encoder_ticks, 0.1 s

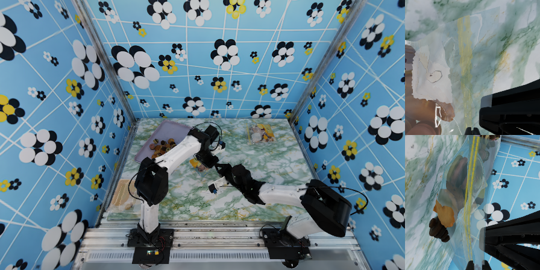R joints 50 86 33 33 12 -100, 296 -5 131, 74 57 -35, 12 40 91, 7. L joints -37 110 98 -69 14 10, 295 28 133, -3 -28 -96, -75 -63 21, 2. Camera -117 67 886, 63 0 -77, 0 -100 -1
2619,3029,2420,2419,2179,910,7,1622,3303,3165,1268,2206,2162,2

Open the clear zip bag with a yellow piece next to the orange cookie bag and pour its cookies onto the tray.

2636,3065,2367,2553,2211,904,2,1654,3335,3221,1216,2267,2169,0
